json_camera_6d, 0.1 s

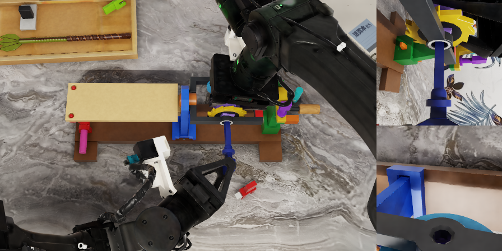R 61 -39 795, -28 37 89, 96 11 25, 40. L 53 67 747, 67 -59 46, 29 -35 -89, 35. Camera 834, 3 -36 -93
{"right": {"position": [0.061, -0.039, 0.795], "rotation": [0.004, -0.923, 0.385, 0.961, 0.110, 0.254], "gripper": 0.040}, "left": {"position": [0.053, 0.067, 0.747], "rotation": [-0.686, -0.725, 0.063, 0.293, -0.354, -0.888], "gripper": 0.035}}

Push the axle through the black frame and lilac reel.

{"right": {"position": [0.061, -0.039, 0.795], "rotation": [0.004, -0.923, 0.385, 0.961, 0.110, 0.254], "gripper": 0.038}, "left": {"position": [0.052, 0.061, 0.750], "rotation": [-0.679, -0.732, 0.056, 0.297, -0.344, -0.891], "gripper": 0.030}}
